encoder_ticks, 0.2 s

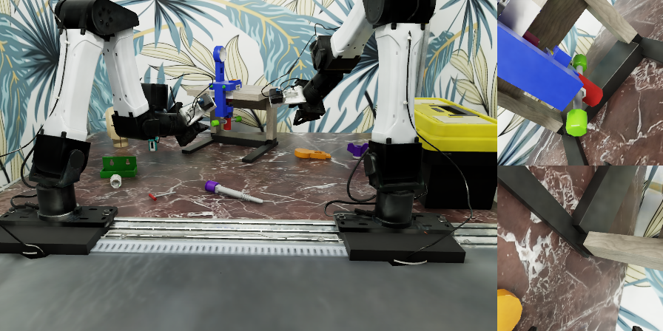R joints 13 98 62 -7 -15 -93, 444 -158 130, 62 41 -67, 66 20 73, 54. L joints -22 113 34 70 11 50, 419 99 105, 82 -54 -16, -47 -50 -73, 27. Camera -658 -73 354, 95 4 -32, 4 -100 0
2198,3165,2758,1964,1881,989,54,1798,3330,2436,2844,2169,2619,27

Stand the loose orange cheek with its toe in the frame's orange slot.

2185,3223,2872,1716,1908,1028,54,1798,3330,2436,2844,2169,2619,27
